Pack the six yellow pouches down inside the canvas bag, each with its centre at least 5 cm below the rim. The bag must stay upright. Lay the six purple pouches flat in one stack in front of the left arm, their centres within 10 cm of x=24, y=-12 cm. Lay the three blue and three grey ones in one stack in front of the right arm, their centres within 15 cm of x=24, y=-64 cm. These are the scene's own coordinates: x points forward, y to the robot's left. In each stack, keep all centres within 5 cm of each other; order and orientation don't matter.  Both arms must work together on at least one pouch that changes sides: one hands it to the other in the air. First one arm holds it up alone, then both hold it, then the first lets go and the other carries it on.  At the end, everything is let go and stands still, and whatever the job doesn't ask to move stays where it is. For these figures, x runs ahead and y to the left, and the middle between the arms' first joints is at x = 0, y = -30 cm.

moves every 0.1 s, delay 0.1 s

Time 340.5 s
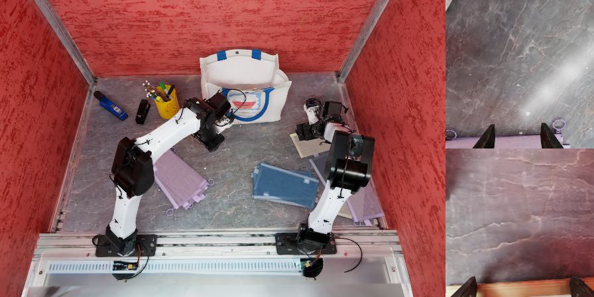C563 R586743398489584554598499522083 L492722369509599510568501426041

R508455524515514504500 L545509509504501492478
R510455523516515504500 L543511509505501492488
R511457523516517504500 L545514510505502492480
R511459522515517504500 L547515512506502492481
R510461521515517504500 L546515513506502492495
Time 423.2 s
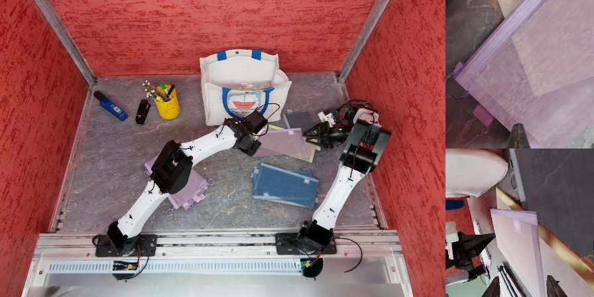C563 R579734384416551519550586489041 L527743378525593526574499433000

L493509497
L493509497
L493509497
L493509497
L493509497498500503500
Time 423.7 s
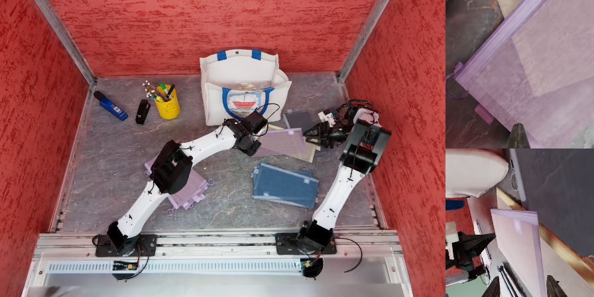C563 R579734384416551519550586489041 L527743378526593527574499433000

L493509497498499503500
L493509497498499503500
L493509497498499503500
L493509497498499503500
L493509497498499503500
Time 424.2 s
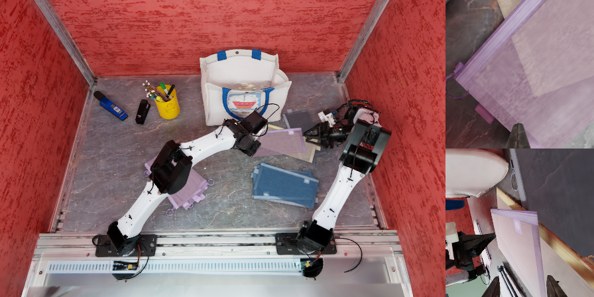C563 R579734384416551519550586489041 L527743378526593527574499433000

R507509499 L493509497497499503500
R514517498 L493509497497499503500
R509518499 L493509497497499503500
R504519500 L493509497497499503500
R499514500 L493509497497499503500
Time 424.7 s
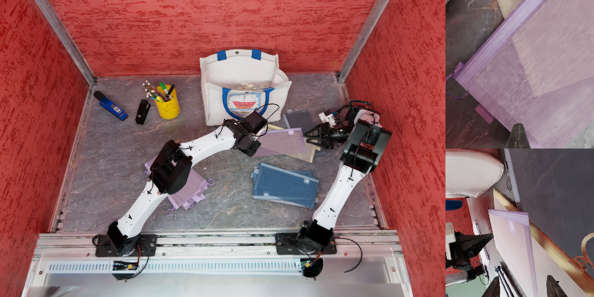C563 R581737383416551519549586489041 L527743378527593527574498433000

R497511501 L493509497497499503500
R487510502 L493509497497499503500
R477508505 L493509497497499503500
R470508506 L493509497497499503500
R468507508500498497500 L493509496497499503500
